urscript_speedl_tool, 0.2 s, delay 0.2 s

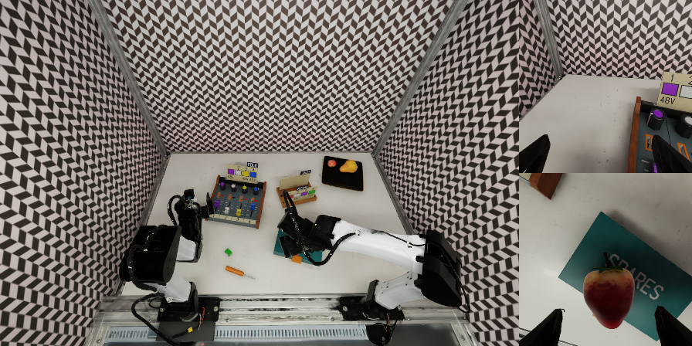R 128 774 314, -11 94 32, 94 0 35, 84. L -257 750 495, -15 13 98, 99 2 14, 92. Camera 879, 0 77 64, 100 0 0

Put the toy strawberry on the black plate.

speedl(in_tool([0.001, -0.005, 0.037, 0.00, 0.00, 0.00]), a=5) # right
rq_move(25) # right
speedl(in_tool([0.000, 0.000, 0.000, 0.00, 0.00, 0.00]), a=5) # left
rq_move(0) # left
